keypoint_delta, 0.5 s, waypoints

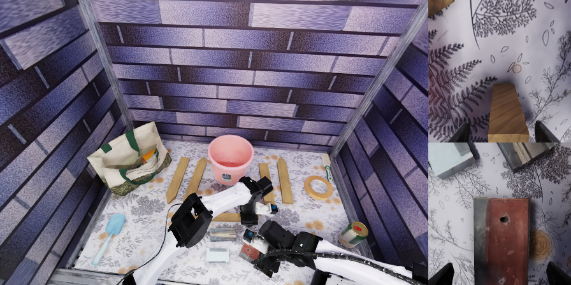R 178 835 237, -33 93 18, 49 0 87, 87. L 153 864 390, 11 99 0, -2 0 -100, 62. Camera 885, 0 71 70, 100 -1 0

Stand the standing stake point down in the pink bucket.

R499484501494497502500496508 L501494499505500494505501503
